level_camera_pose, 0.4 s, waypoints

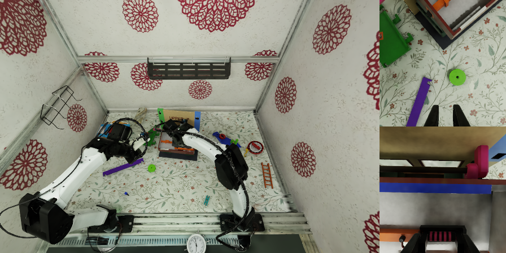R -34 745 504, 7 88 48, 99 -1 -12, 40. L -253 700 407, 29 88 37, 68 9 -73, 15. Camera 879, 0 77 64, 100 0 0
R491686376507588548599499488040 L437675352529588537568509427015

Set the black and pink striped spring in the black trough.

R492687376508588548599498487039 L437675352529588537568509427014
